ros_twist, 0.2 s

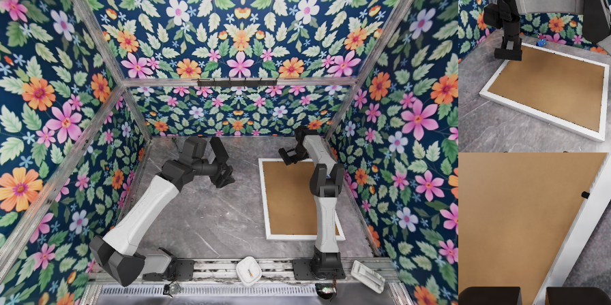R 529 -351 42, 11 0 -99, 94 34 11, 0. L 275 53 293, 30 -82 -49, -93 -36 2, 58. Camera -103 47 903, 63 1 -78, 0 -100 -1

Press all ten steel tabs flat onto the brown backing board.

right_twist: {linear: {x: -0.115, y: 0.027, z: -0.097}, angular: {x: 0.16, y: 0.38, z: -0.08}}
right_gripper: {position: 0.000}
left_twist: {linear: {x: 0.000, y: 0.000, z: 0.000}, angular: {x: 0.00, y: 0.00, z: 0.00}}
left_gripper: {position: 0.058}
